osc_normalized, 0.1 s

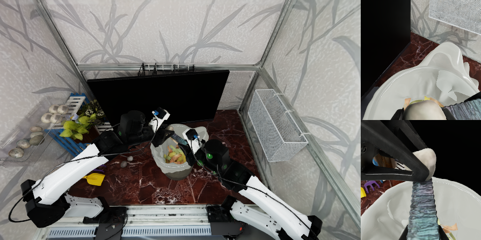R 214 -78 340, 66 69 -28, 72 -69 0, 23. L 264 -20 374, 50 -76 -42, -82 -57 5, 38. Camera -122 -65 894, 65 -1 -76, -1 -100 0

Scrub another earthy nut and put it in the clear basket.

[-0.002, -0.002, 0.007, 0.004, -0.004, 0.000, 1.00, -0.017, 0.007, 0.101, -0.002, -0.004, -0.001, 1.00]
